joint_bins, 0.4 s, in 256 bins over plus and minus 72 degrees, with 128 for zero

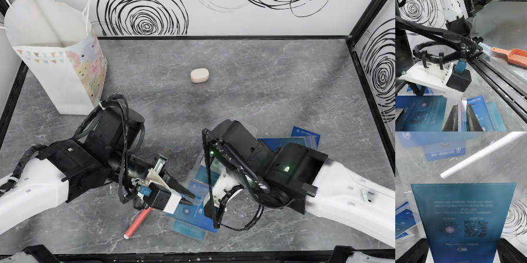R joints 53 78 58 -41 16 -107, 236 -68 157, 51 20 -84, 31 87 39, 79. L joints -39 75 45 -23 60 73, 140 14 189, -29 -87 -41, -82 45 -37, 10. Camera 3 1 721, 47 -1 -88, 0 -100 1

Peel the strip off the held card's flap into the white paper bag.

128 128 128 128 128 128 179 128 127 127 129 128 127 0
